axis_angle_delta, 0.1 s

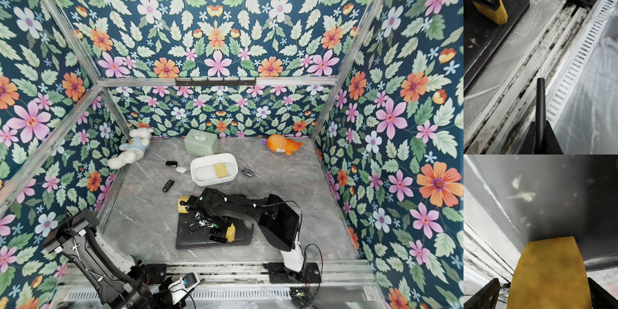R 139 -42 81, -8 -27 -96, 96 -27 -1, 87. L -58 85 92, 33 -58 -74, -87 -50 1, 9. Camera -112 -63 889, 63 0 -78, -1 -100 -1

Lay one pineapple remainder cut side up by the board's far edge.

right position: 0.2 -0.5 -0.5; rotation: -0.97 0.15 0.20 2.5; gripper: 8.7
left rotation: -0.82 0.19 0.54 0.1; gripper: 0.1
